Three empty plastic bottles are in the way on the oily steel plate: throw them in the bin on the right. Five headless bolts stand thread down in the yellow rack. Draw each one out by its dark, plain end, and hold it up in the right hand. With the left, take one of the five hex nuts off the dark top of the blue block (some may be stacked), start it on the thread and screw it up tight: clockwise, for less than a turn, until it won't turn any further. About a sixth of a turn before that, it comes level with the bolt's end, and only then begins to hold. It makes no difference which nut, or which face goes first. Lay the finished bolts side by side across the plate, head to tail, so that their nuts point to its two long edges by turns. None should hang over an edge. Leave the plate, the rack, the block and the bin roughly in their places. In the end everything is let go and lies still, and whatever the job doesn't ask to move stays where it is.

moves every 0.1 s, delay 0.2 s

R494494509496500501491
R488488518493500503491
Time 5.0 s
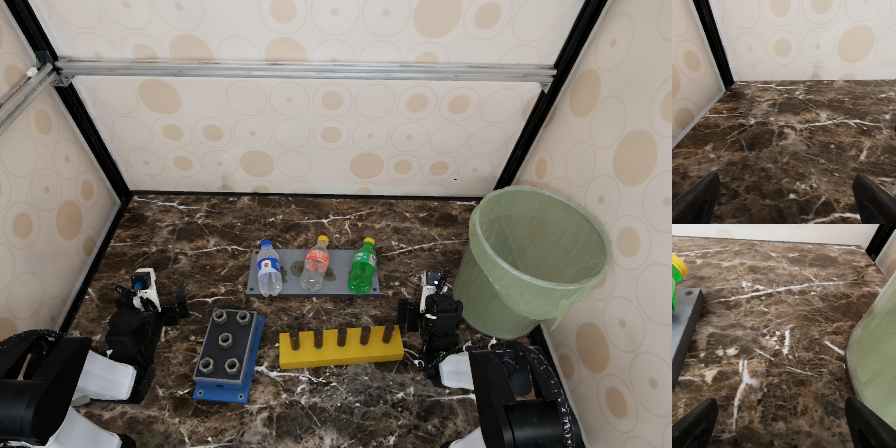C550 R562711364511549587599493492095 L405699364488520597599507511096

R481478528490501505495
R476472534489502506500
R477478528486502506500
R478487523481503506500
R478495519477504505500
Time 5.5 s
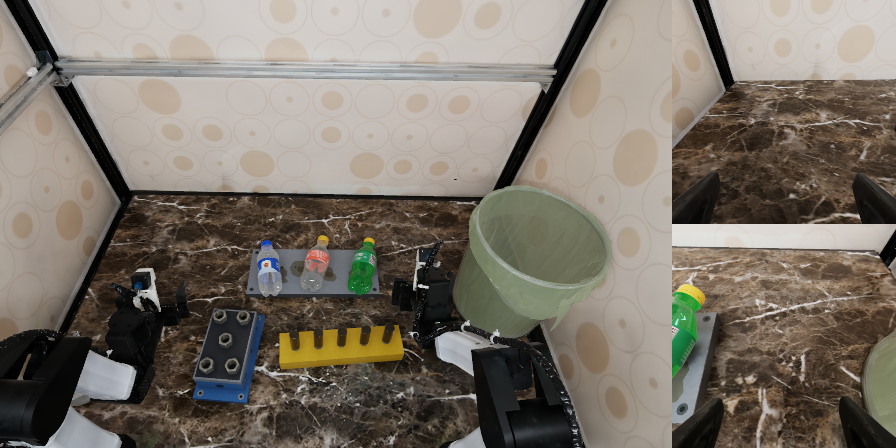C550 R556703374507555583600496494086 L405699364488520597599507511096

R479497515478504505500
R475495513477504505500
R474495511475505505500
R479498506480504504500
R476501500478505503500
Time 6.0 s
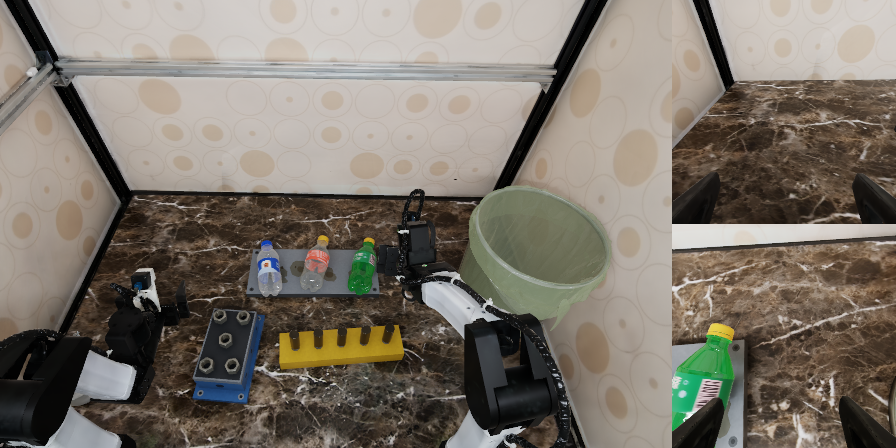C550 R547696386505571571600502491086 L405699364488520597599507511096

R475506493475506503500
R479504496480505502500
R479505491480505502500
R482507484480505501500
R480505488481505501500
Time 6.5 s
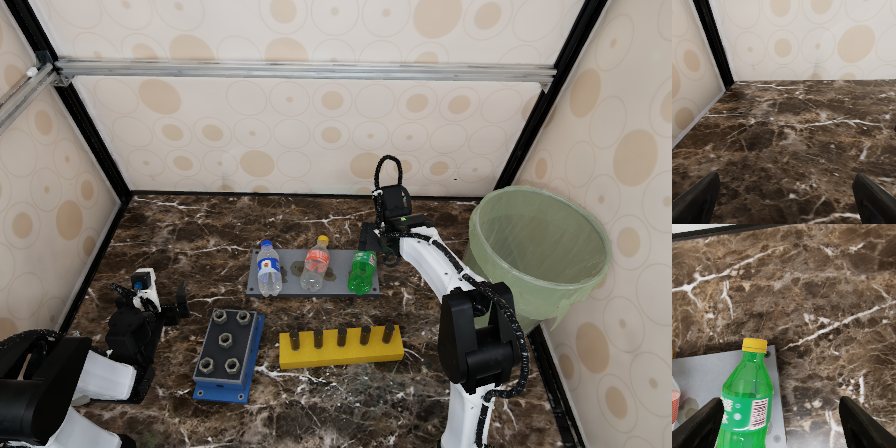C550 R537694392504584554599504487086 L405699364488520597599507511096

R485505487485504501500
R489507485486504500500
R491506485487504500500
R490504489489504500500
R488504489490503500500
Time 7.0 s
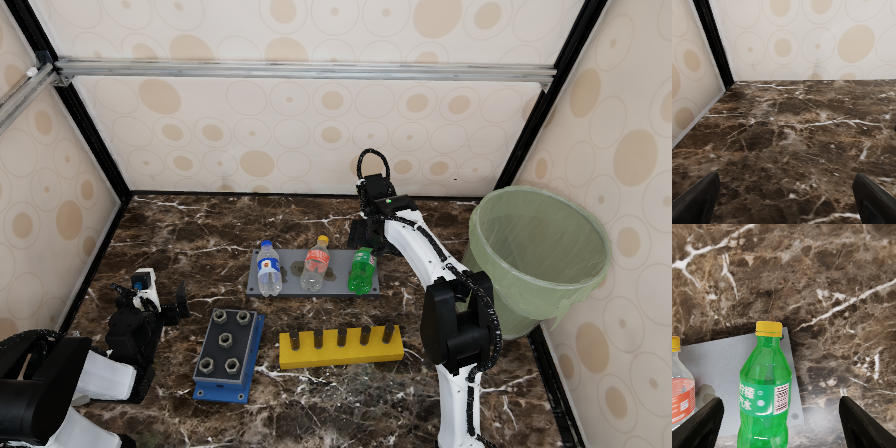C550 R532695391505591541598503482086 L405699364488520597599507511096

R489504488490503500500
R490504489490503500500
R490504490490503500500
R493504490491502500500
R496503489493501499500
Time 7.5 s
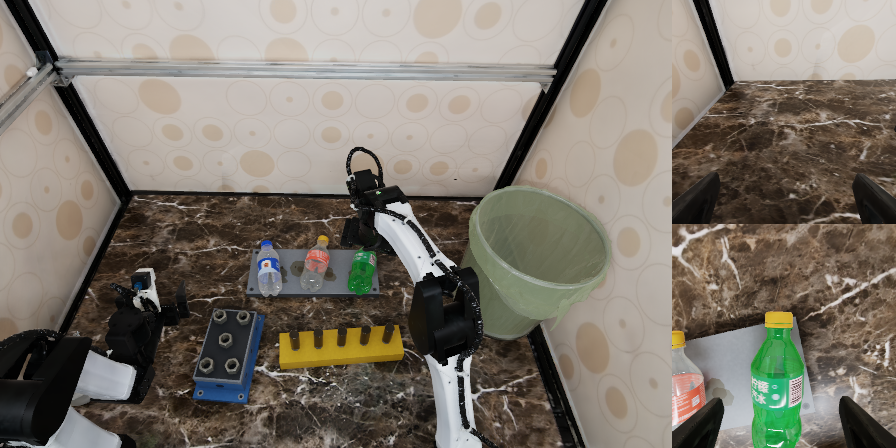C550 R527696390506595532598501478086 L405699364488520597599507511096

R498502489494501499500
R498501492496501500500
R498500494
R497501495
R498501496
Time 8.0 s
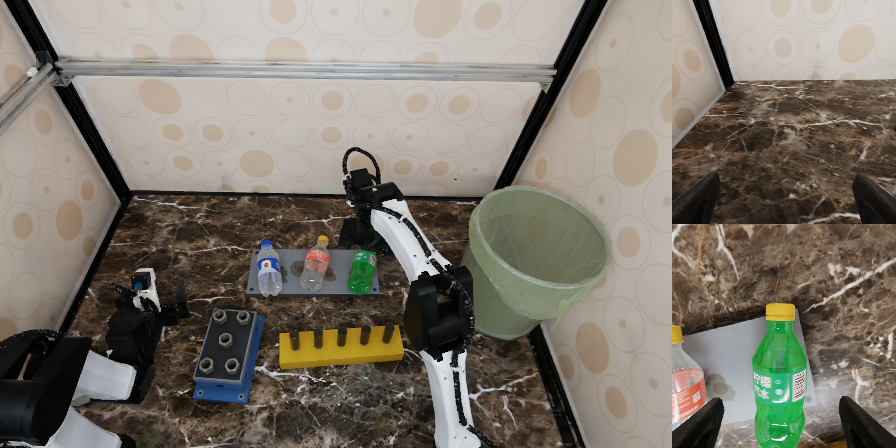C550 R527697389506596527597500477086 L405699364488520597599507511096

R498500497
R499501498
hold
hold
hold
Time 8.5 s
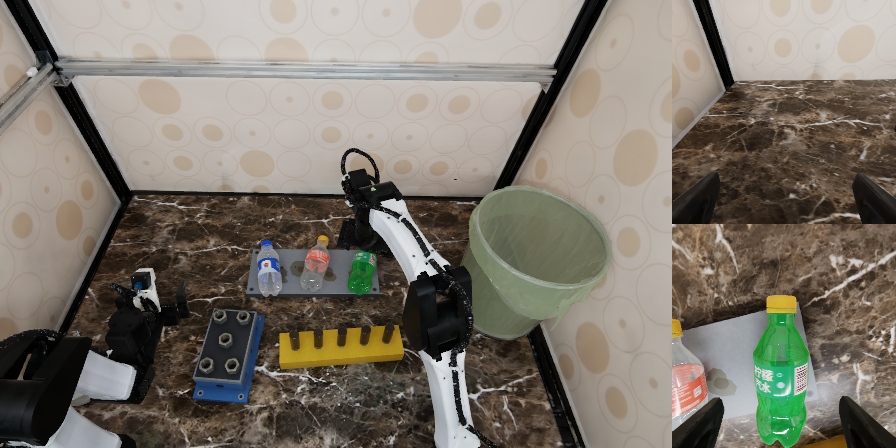C550 R526697387506597525597500477086 L405699364488520597599507511096

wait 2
R500508503
R500517505
R500526505
R501533504
R502532503
R501523505
R501518505
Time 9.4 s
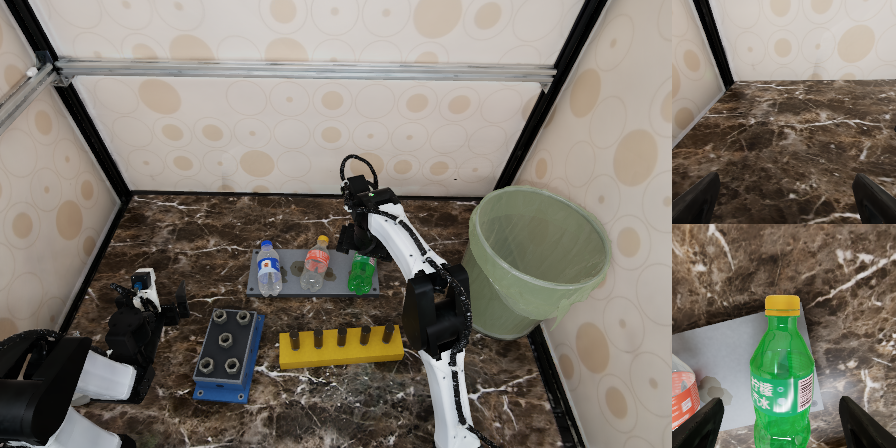C550 R526703388506597524597500477086 L405699364488520597599507511096

R502516504
R503517502
R504517500
R504517501
R504517500
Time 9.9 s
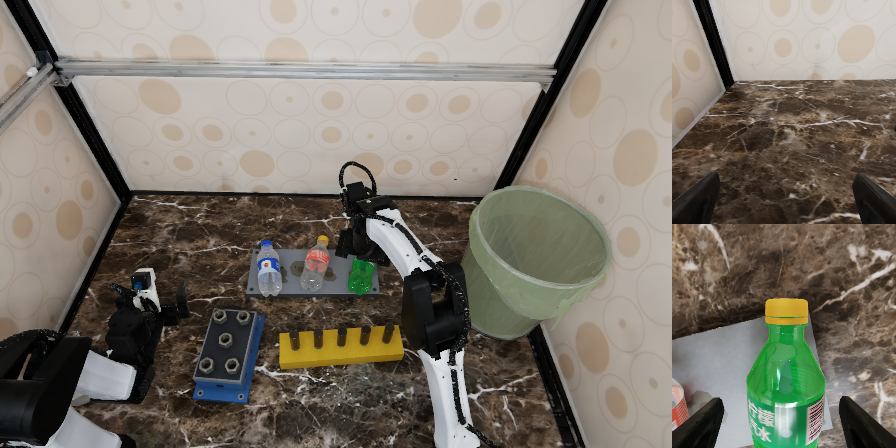C550 R525708389506596526597500477086 L405699364488520597599507511096

R503516500
R504514500
R504511500
R504509499
R504509499
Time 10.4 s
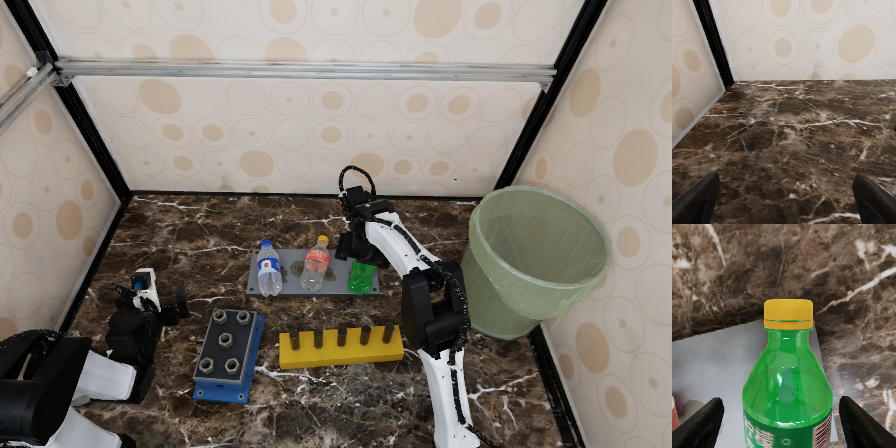C550 R525711389506596526597501477086 L405699364488520597599507511096

R505508498
R505508498
R504507498
R502503499
R501501501
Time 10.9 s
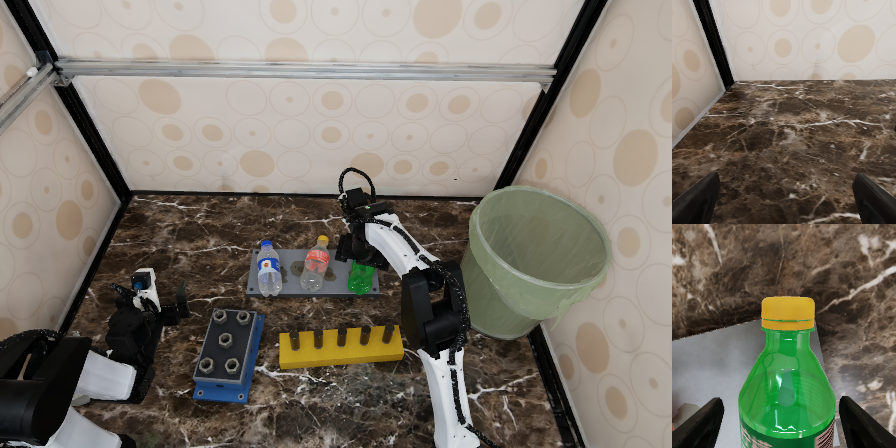C550 R525712389506597525597500477086 L405699364488520597599507511096

hold
hold
hold
R501500500500500500495
R500500499500500500495
R500500499500500500495
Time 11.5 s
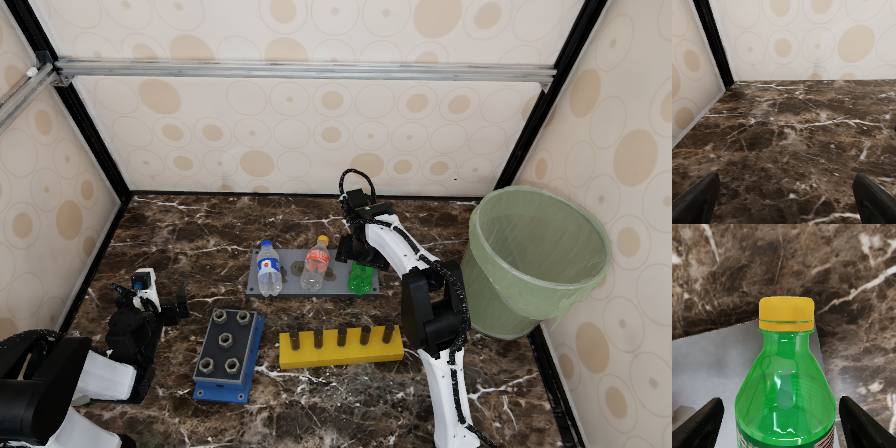C550 R525713389506597526597500477085 L405699364488520597599507511096

R500499500500500500495
R499499500501500500495
R499498500501500500495
R500498500501500500495
R500497501501500500495
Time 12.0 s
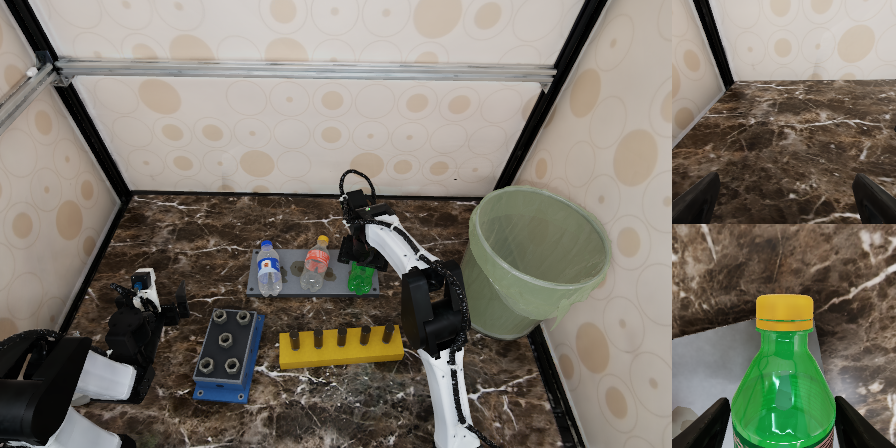C550 R526714389506597525597500477076 L405699364488520597599507511096

R500497501501500500495
R499497500500500500495
R500497500500500500495
R500497500500500500495
R500497501500500500495
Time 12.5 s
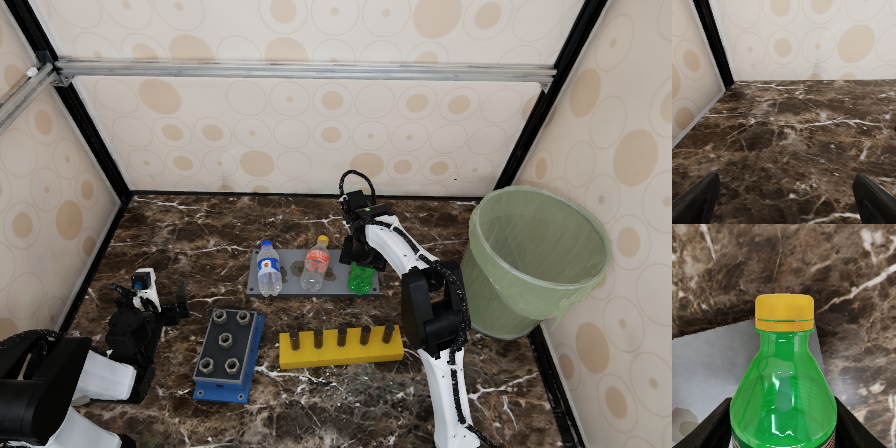C550 R526714389506597525597500477067 L405699364488520597599507511096

R500497500500500500495
R500497500500500500495
R500497501501500500495
R500497501501500500495
R500497501501500500495
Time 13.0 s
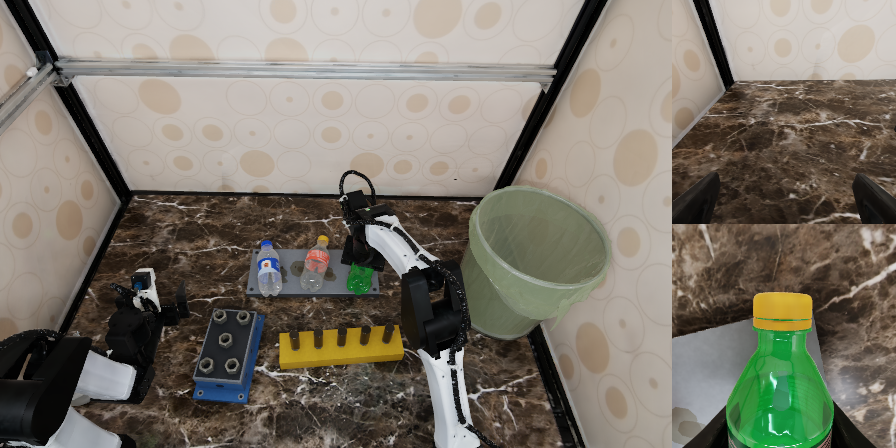C550 R526714389506597525597500477059 L405699364488520597599507511096

R500497501501500500495
R500497501501500500508
R500497501
R500497501
R500497501
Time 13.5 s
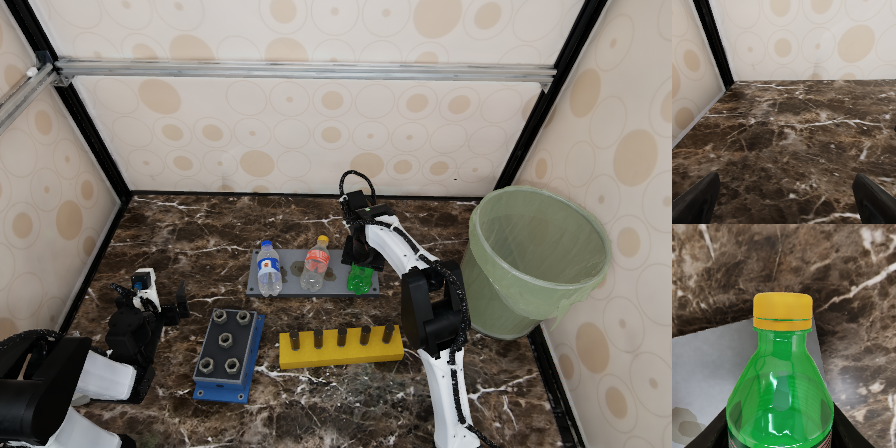C550 R526714389506597525597500477058 L405699364488520597599507511096

R500498501
R500498501
R500498501
R500498501
R500498501
R500498501
R500498501
R500498501
R500498501
R500498501
R500498501
R500498501
R500498501
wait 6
R501486500
R501473500
R506452498504501500500
R510439495506502499500
R518432490509503498500
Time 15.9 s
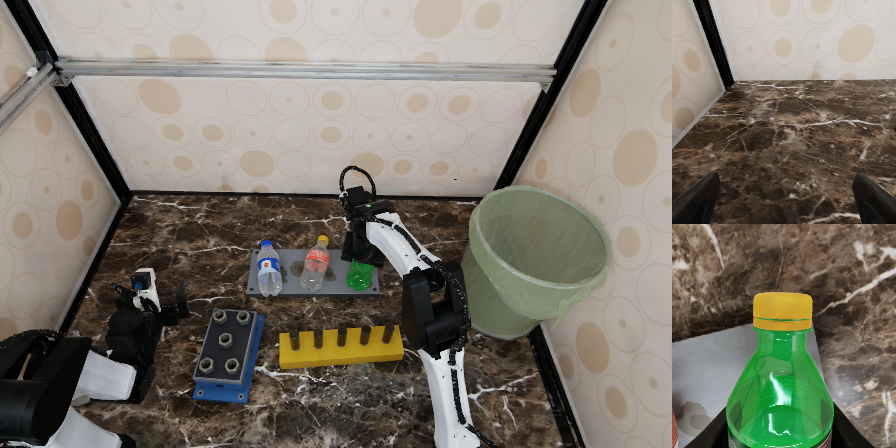C550 R525709390506596527597501477058 L405699364488520597599507511096

R522429491511504498500
R526433491512505497500
R528437492512506496500
R530441493512506496500
R532442493511505496500
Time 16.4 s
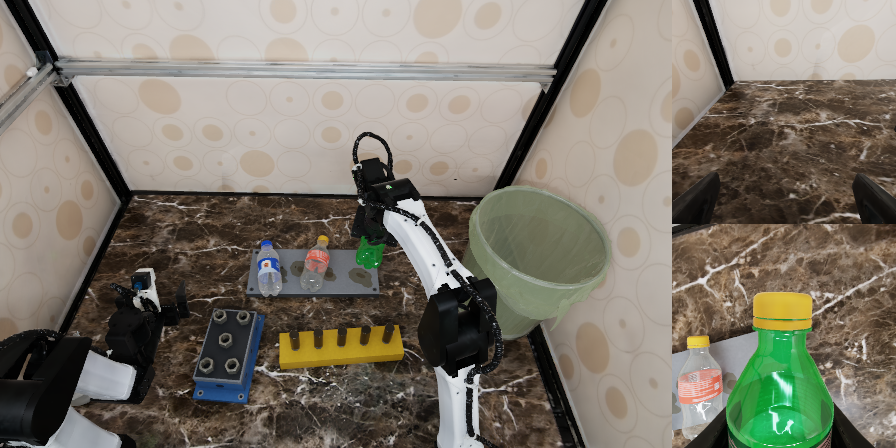C550 R531680388507590544596505474058 L405699364488520597599507511096

R536442493510505496500
R539441494510505495500
R542445492508505494500
R544449490506504494500
R551459488504504494500
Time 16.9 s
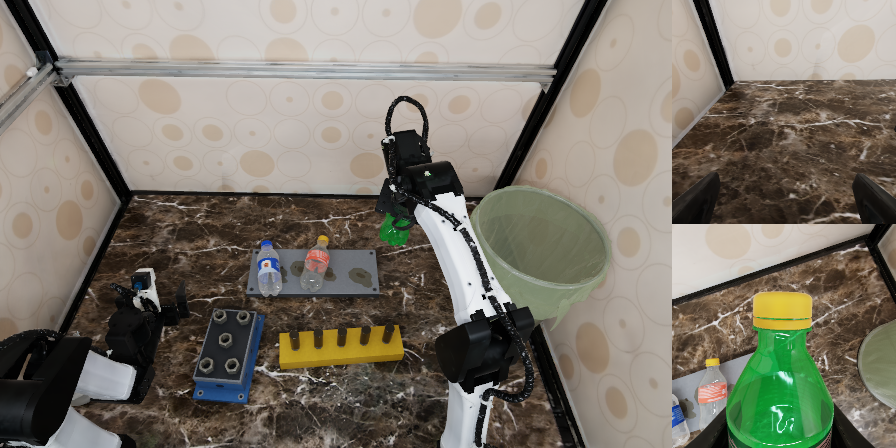C550 R543653386513580559595507468058 L405699364488520597599507511096

R557468487503504493500
R554483488500503494500
R547490491500501495500
R540493495501500496500
R524499499500498498500
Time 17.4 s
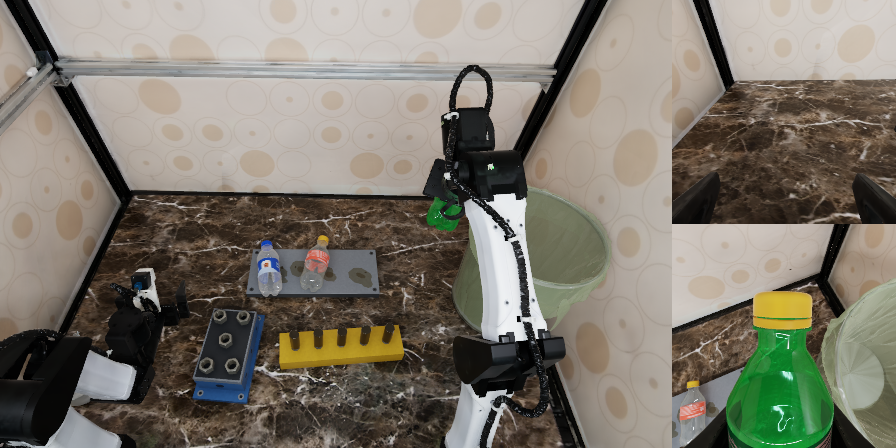C550 R566635380524573564592504461058 L405699364488520597599507511096

R523503502501497499500
R527505505501497499500
R533506505502498499500
R526502508503498500500
R525502508504498500500
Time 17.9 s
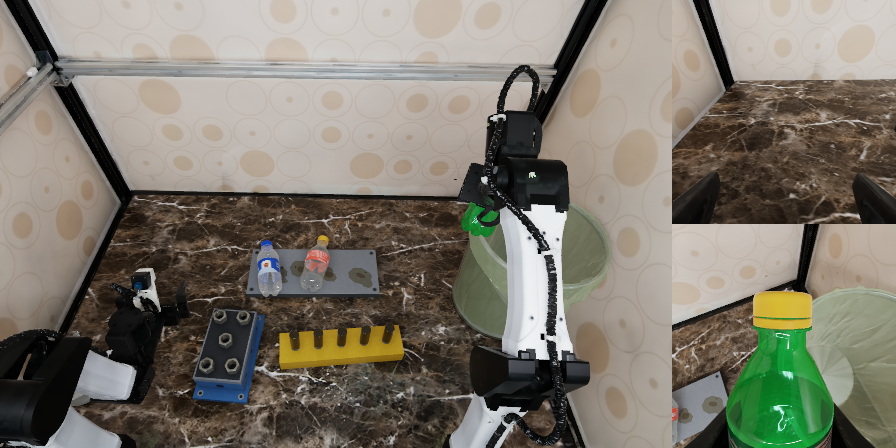C550 R578632375528572564591500459058 L405699364488520597599507511096

R527503509504497500500
R532506507503498500500
R528505508503498500500
R521504510503497500500
R516505511503496500500
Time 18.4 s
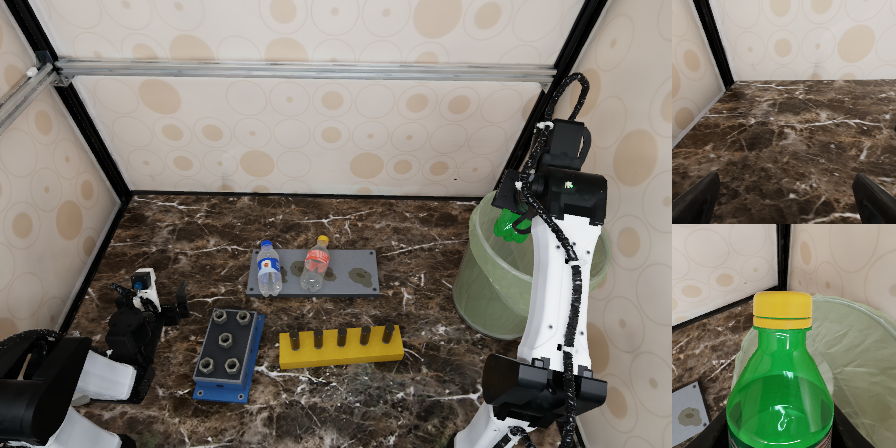C550 R595632371533570563589499455058 L405699364488520597599507511096

R515506511503496500500
R515506510503497500500
R513505510503497500500
R509504511503497501500
R507504511503497501500
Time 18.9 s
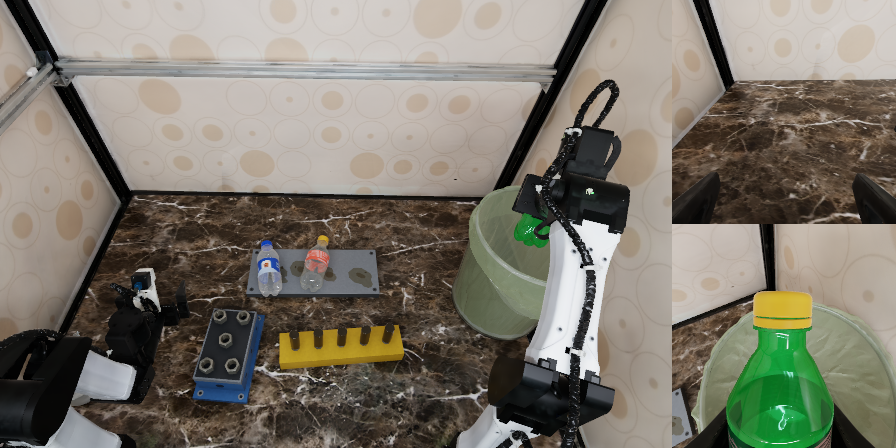C550 R603633370535569564589497454058 L405699364488520597599507511096

R507505511503497501500
R507506511503497501500
R508506511503498501500
R505504511503498501500
R502504512502497502500
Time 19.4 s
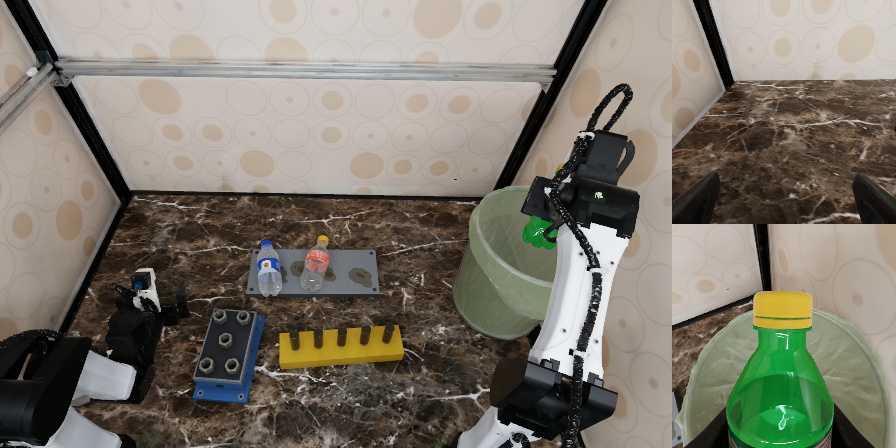C550 R607633369536568564589497454058 L405699364488520597599507511096

R500504512502497502500
R500504512502497502500
R500504512502498502500
R500504512502498502500
R501504511
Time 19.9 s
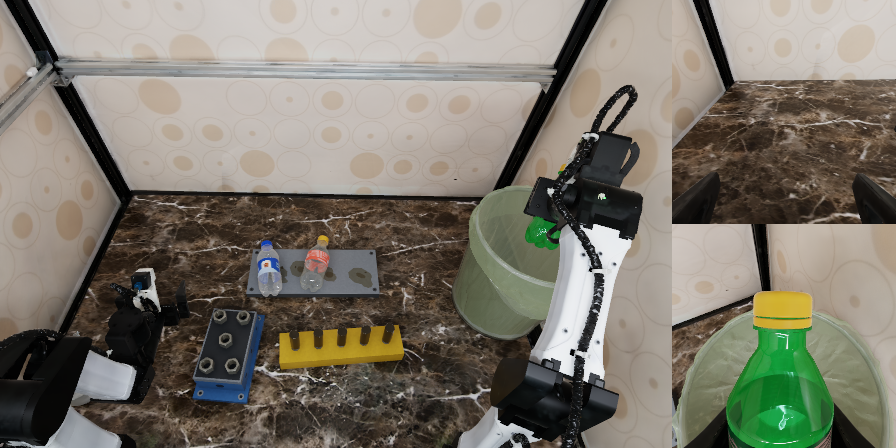C550 R608633369535567565589497454058 L405699364488520597599507511096

R501505509
R502507507
R501508506
R501507504
R501506501
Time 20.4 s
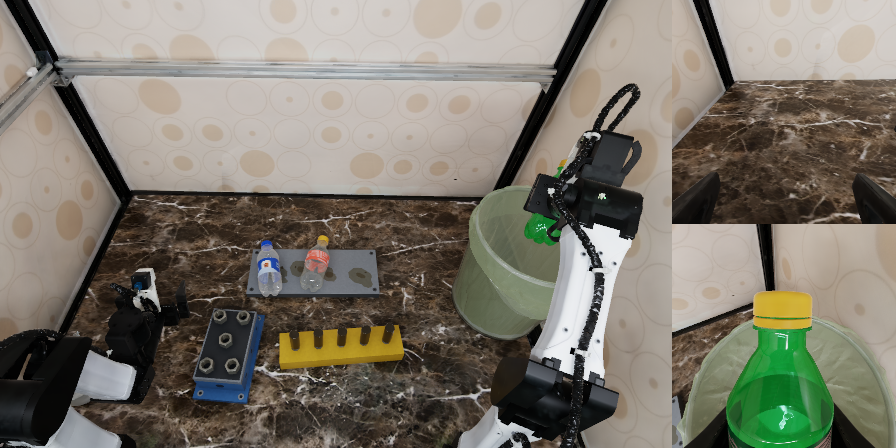C550 R608632371534565568590499456058 L405699364488520597599507511096

R500504499
R500501498
hold
R500498498
R500498498
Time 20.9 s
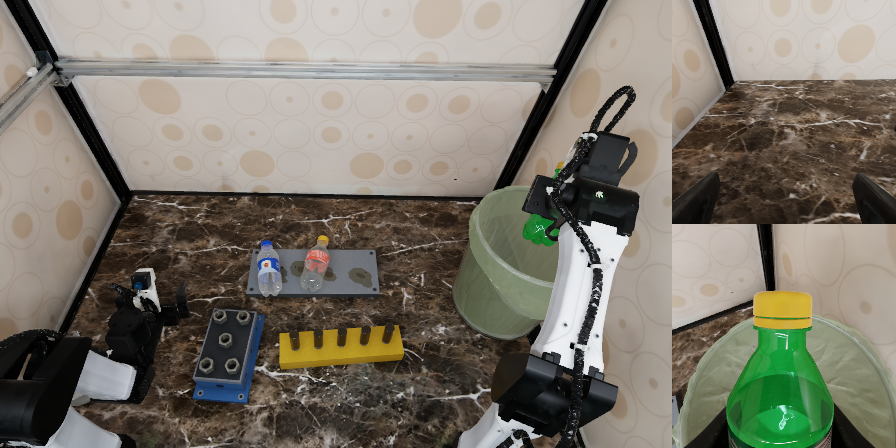C550 R608634372533567567590499456058 L405699364488520597599507511096

R500498499
R499498499
R499499499
R500498499
R500498499
R500498499
R500499499
R500498499
hold
R500499499500500499528
R500499499500500500528
R499499499500500500516
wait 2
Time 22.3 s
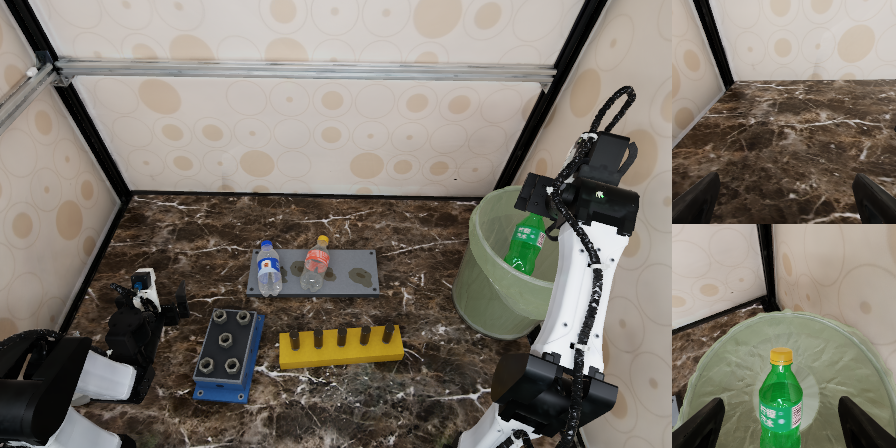C550 R608634372533567567590499456085 L405699364488520597599507511096

hold
hold
hold
R485497501
R472495502499498500500
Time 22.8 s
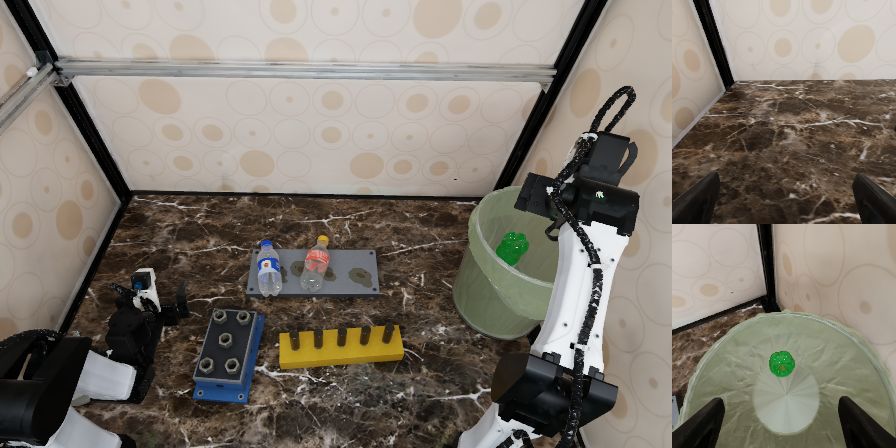C550 R608634372533567567590499456085 L405699364488520597599507511096

R459495503498498501500
R455496503
R457501502497500501500
R473506501496502501500
R475508501496503501500
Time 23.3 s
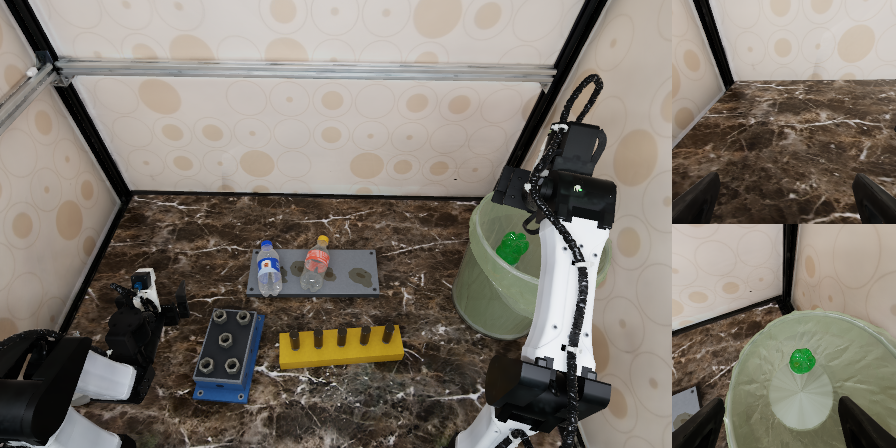C550 R595631374529567569592500461085 L405699364488520597599507511096

R472511503496503501500
R464516506495502501500
R471516506495501501500
R474519507495502500500
R473520507495502500500
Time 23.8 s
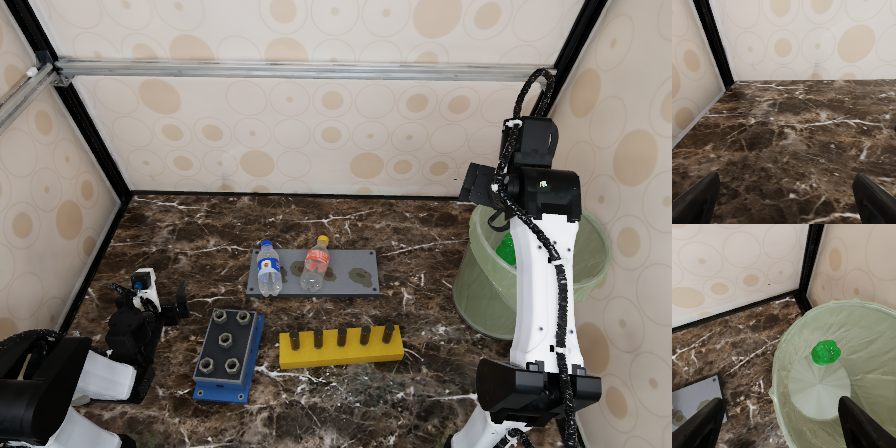C550 R579631375526568568593500464085 L405699364488520597599507511096

R466523508495502500500
R471523507495501500500
R474527508495502500500
R474531508494503499500
R467535509494502499500
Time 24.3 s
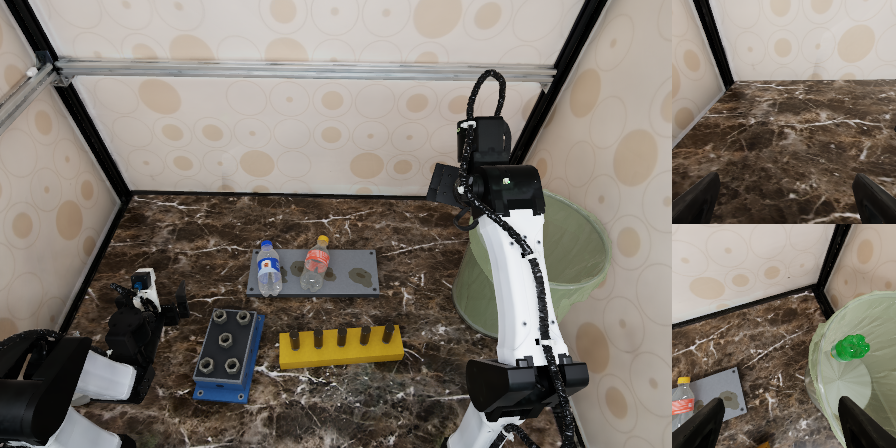C550 R567633377523569569595501468085 L405699364488520597599507511096

R472530510495502499500
R474532510495502499500
R474533511496503499500
R468537511496502499500
R473533511497501499500
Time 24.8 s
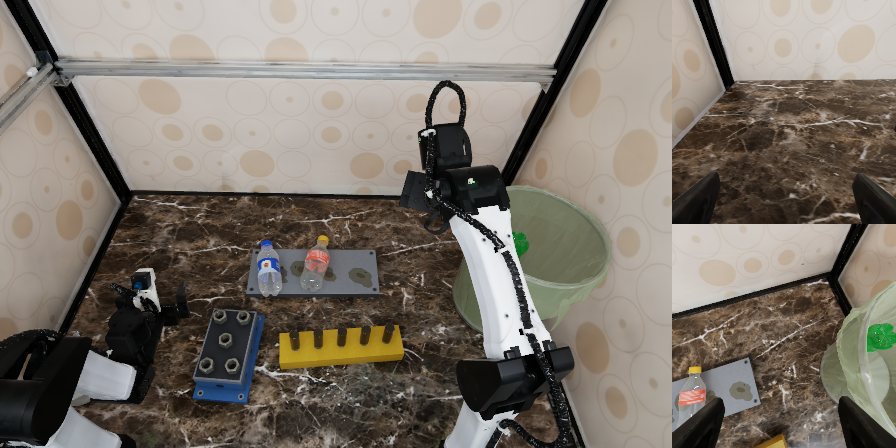C550 R554640378521572566595501469085 L405699364488520597599507511096

R474534511497502499500
R474534511497502499500
R467538511497501499500
R473535510497501498500
R475538510496501498500
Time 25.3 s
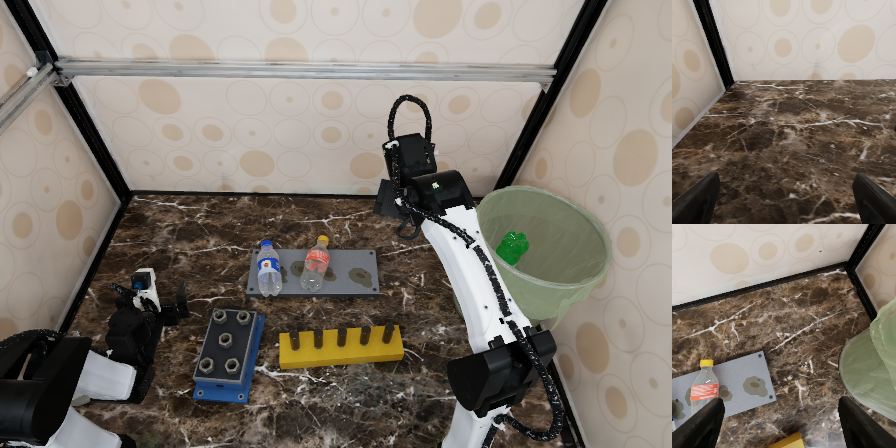C550 R542648380518574565596501471085 L405699364488520597599507511096

R475537510497502498500
R470541509497501498500
R475537507497501498500
R475539507496501498500
R475539508497501498500
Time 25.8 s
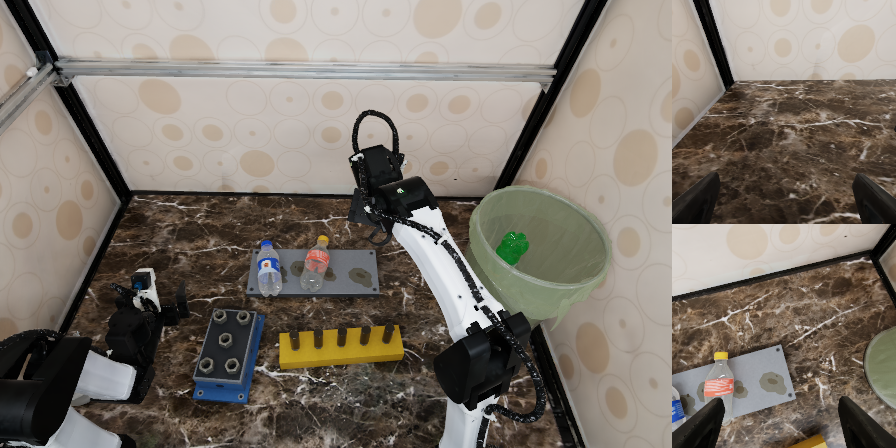C550 R530658383516576563597502474085 L405699364488520597599507511096

R470544508497501498500
R476539506497501497500
R476541506497501497500
R477542506497501497500
R473546506497500497500
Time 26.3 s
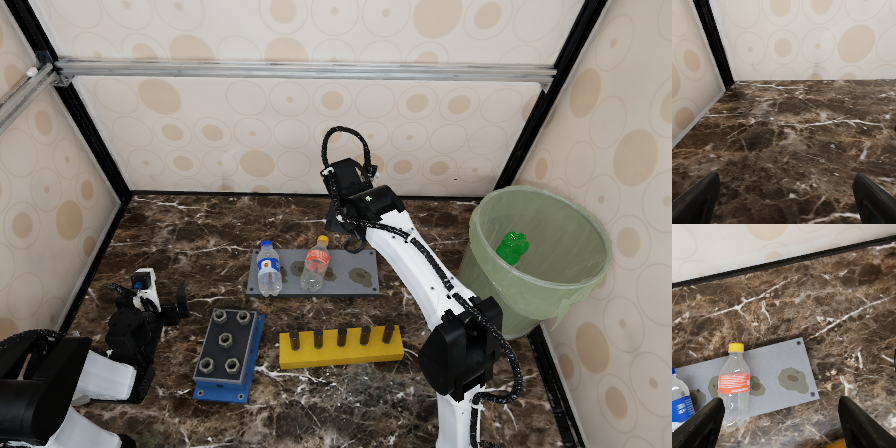C550 R520666385513578562597502476085 L405699364488520597599507511096

R478542504496500497500
R478543504496500497500
R477543504497501497500
R473545504497500497500
R477539503497500497500
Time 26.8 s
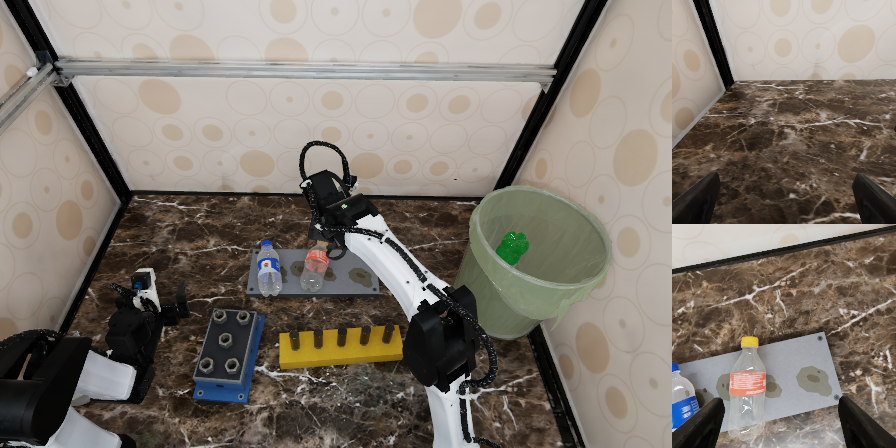C550 R510676387512579560598502479085 L405699364488520597599507511096

R480534504498500498500
R484525505
R485520506
R485521505
R487521503499501498500
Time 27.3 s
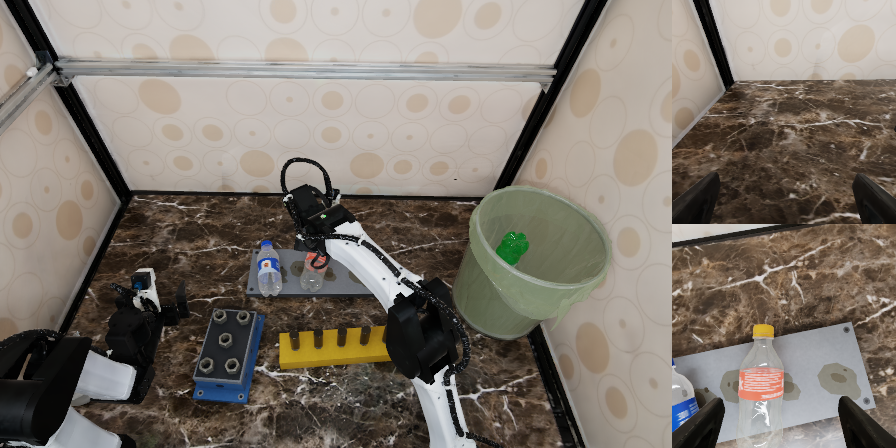C550 R502689388511581557598501480085 L405699364488520597599507511096

R490520503
R493519502
R495519501499501497500
R494519500499500497500
R493519501
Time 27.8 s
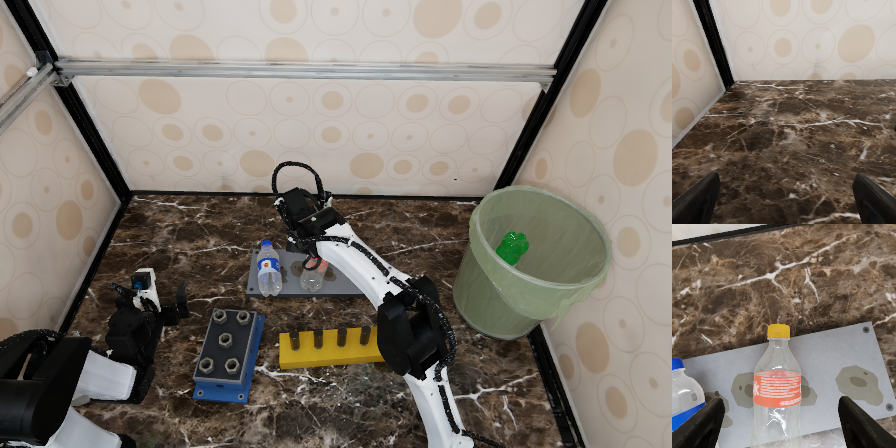C550 R497692389510581558598502481085 L405699364488520597599507511096

R495518501
R496516501
R498514500
R499512500
R499512500
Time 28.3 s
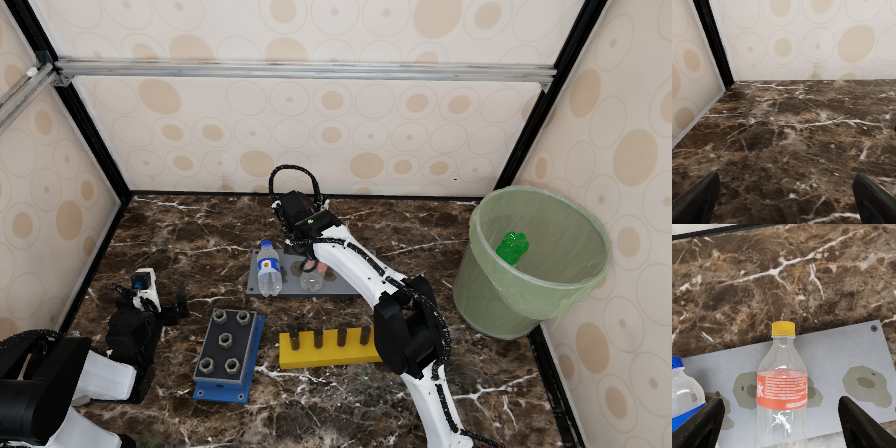C550 R496694389509581557598502481085 L405699364488520597599507511096

R499512500499501497500
R499512500
R500508500
R502503500
R502498500
R502497500
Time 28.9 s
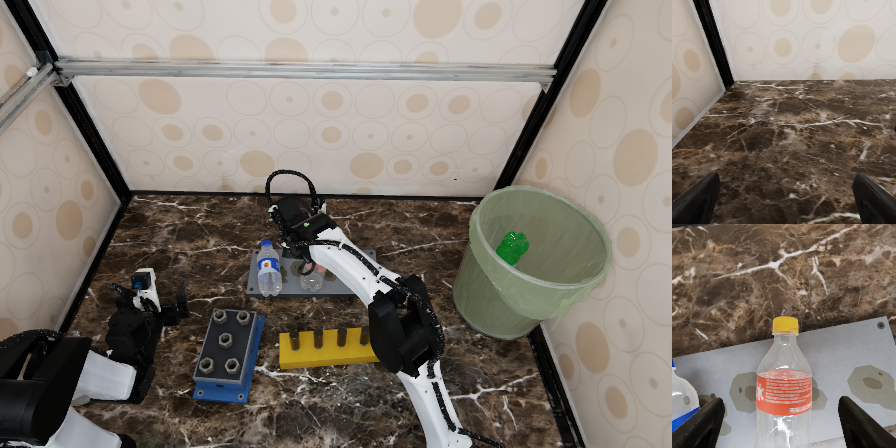C550 R495698389511582556598500481085 L405699364488520597599507511096

R502498500
R501498499
R501498499
R501498499
R501498499
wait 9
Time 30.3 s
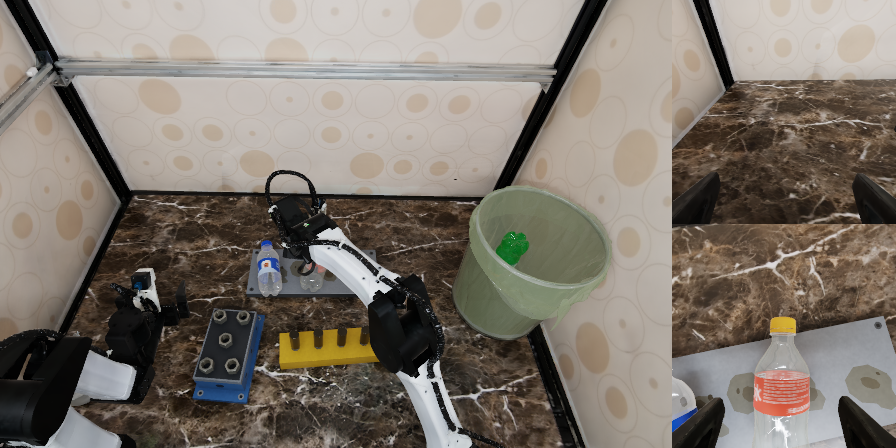C550 R495698389512582556598499481085 L405699364488520597599507511096

hold
R500504500496500501500
R500509500492500502500
R500520501488500503500
R499536499484500503500
R502550496482500501500
R502551494484500499500
R499542494489499500500
